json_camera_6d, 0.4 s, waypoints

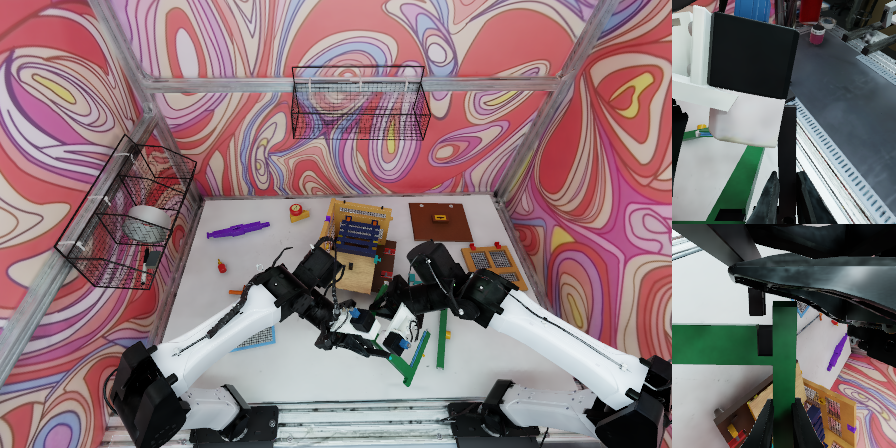R 90 188 711, -70 35 62, -63 -71 -31, 14. L 60 251 650, 76 64 12, -48 67 -56, 12. Camera 905, -1 -63 -77
{"right": {"position": [0.090, 0.188, 0.711], "rotation": [-0.335, 0.606, -0.721, -0.630, -0.714, -0.307], "gripper": 0.014}, "left": {"position": [0.060, 0.251, 0.650], "rotation": [0.439, -0.368, -0.819, -0.483, 0.673, -0.561], "gripper": 0.012}}

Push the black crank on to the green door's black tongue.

{"right": {"position": [0.091, 0.196, 0.712], "rotation": [-0.316, 0.607, -0.729, -0.650, -0.698, -0.300], "gripper": 0.000}, "left": {"position": [0.054, 0.256, 0.639], "rotation": [0.410, -0.380, -0.829, -0.474, 0.688, -0.549], "gripper": 0.000}}
